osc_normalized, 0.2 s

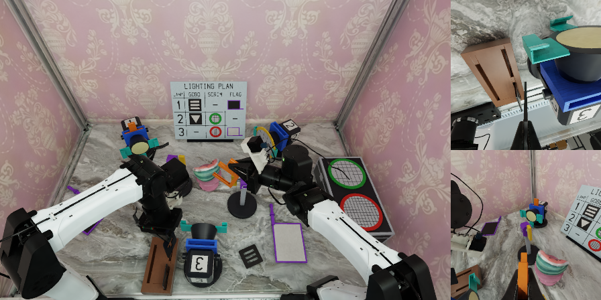R 312 -72 272, 47 86 -21, 86 -49 -10, 8. L 155 107 155, -25 -13 -96, -21 -96 19, 3. Camera -127 -39 879, 63 -1 -77, -1 -100 1

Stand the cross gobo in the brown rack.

[0.000, 0.000, 0.000, 0.000, 0.000, 0.000, 1.00, 0.016, -0.010, -0.059, 0.045, -0.006, 0.057, 1.00]
